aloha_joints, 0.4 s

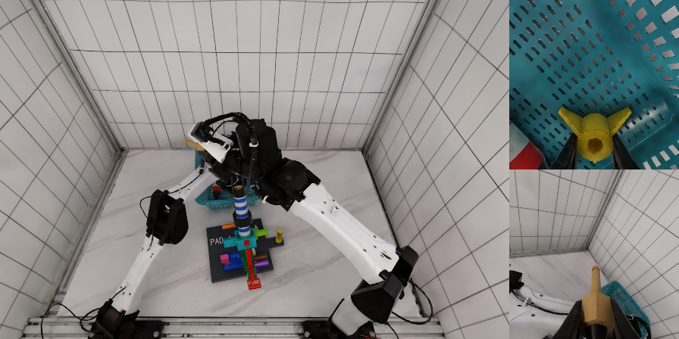R joints 46 91 103 -27 -6 -25, 323 57 437, 59 76 -26, 79 -48 38, 26. L joints -32 152 145 -68 0 1, 481 13 36, 19 -13 -97, -54 -84 0, 29. Camera -123 -60 886, 65 0 -76, 0 -100 0
[-0.553, 2.661, 2.524, -1.186, 0.001, 0.026, 0.31, 0.809, 1.581, 1.796, -0.463, -0.099, -0.434, 0.27]

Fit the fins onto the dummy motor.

[-0.553, 2.653, 2.516, -1.177, 0.000, 0.023, 0.19, 0.809, 1.570, 1.780, -0.448, -0.104, -0.442, 0.15]
